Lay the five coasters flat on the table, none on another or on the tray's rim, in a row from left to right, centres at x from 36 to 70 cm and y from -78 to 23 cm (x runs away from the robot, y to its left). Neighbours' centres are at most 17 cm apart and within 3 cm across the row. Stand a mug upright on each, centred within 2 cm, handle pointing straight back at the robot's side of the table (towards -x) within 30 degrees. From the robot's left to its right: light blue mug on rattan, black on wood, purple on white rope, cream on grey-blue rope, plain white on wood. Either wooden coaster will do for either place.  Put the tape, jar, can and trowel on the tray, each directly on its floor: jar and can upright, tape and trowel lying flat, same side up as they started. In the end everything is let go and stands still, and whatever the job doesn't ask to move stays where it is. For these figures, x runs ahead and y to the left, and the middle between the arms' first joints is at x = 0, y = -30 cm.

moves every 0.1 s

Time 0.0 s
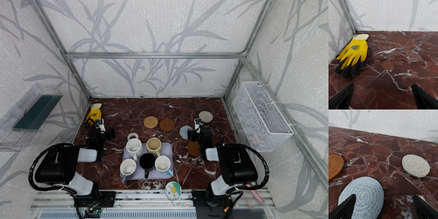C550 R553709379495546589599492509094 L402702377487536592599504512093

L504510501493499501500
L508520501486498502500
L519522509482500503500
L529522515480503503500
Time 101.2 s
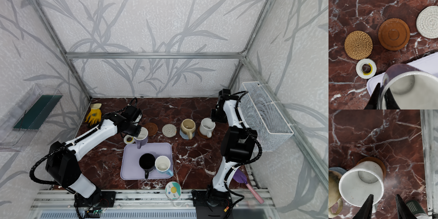C550 R583693377510598515596494473038 L458688363513592537594501465008

L531503525497500504493
L531504523497500503493
L529507521497500503493
L530509520497500503493
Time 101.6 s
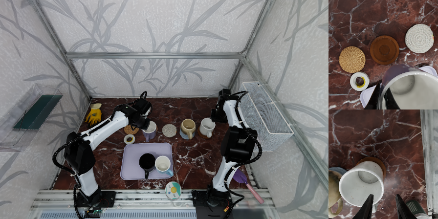C550 R583693377510598515596494473038 L469685371514592537593500464008

L531512520498500503493
L532514520498500503493
L533517520499500502493
L533519521
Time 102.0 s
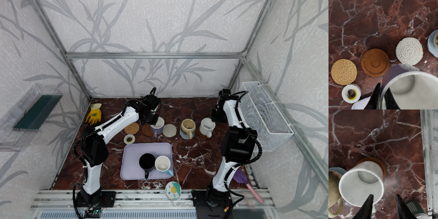C550 R583693377510598515596494473038 L482685380516591539593499463008

L531520519499500502493
L530524520
L527527517499500502493
L524528515
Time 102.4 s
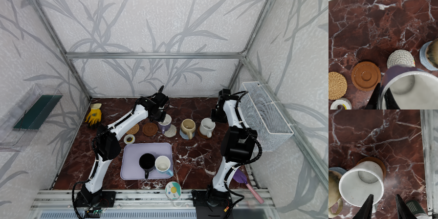C550 R583693377510598515596494473038 L492687386518590540593498463008

L516526509498500503493
L510527505498500504493
L506527503497500504493
L505527503497500504493
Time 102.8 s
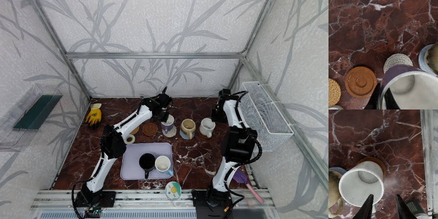C550 R583693377510598515596494473038 L496692389518590540593498462008

L506528504497500503493
L505527502497500503493
L505525501498500503493
L506523502498500503493
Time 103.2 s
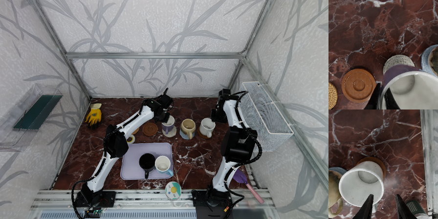C550 R583693377510598515596494473038 L497696390517591538593498463008

L507522502
L507523503
L504522501498501503493
L502520500498501503493
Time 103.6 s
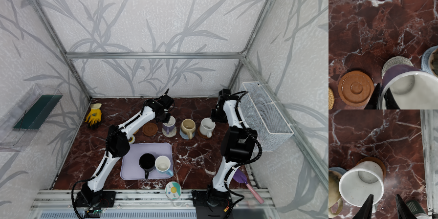C550 R583693377510598515596494473038 L499698390517591538593498463008

L502517500
L502515500
L502515500
L502516500
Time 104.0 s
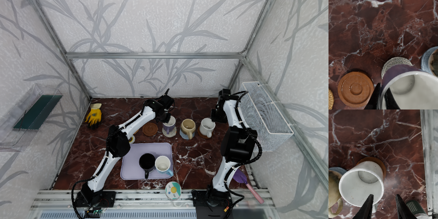C550 R583693377510598515596494473038 L499698391517591538593498463008

L501516499498500503493
L500512499
L500504499
L499497500
